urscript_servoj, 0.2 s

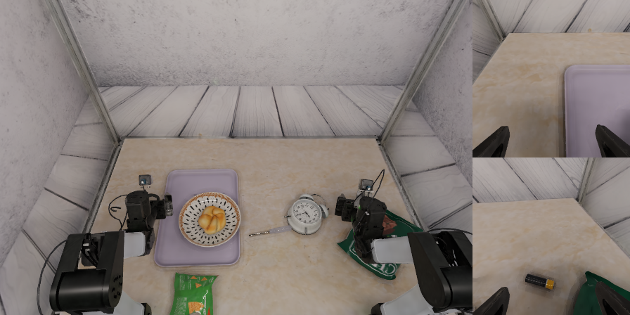R joints 2 89 22 44 16 1, 382 -339 87, 89 -25 -38, -23 -97 9, 88. L joints 3 89 27 35 -3 1, 395 338 85, 88 10 -46, 9 -100 -4, 88. Camera -135 66 879, 66 -1 -75, -1 -100 0
servoj([0.0430, 1.5557, 0.3772, 0.7682, 0.2877, 0.0161]) # right
rq_move(0) # right
servoj([0.0573, 1.5535, 0.4648, 0.6099, -0.0461, 0.0248]) # left
rq_move(0) # left

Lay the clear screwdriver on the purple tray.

servoj([0.0288, 1.5222, 0.4708, 0.5504, -0.0383, 0.0477]) # left
rq_move(116) # left
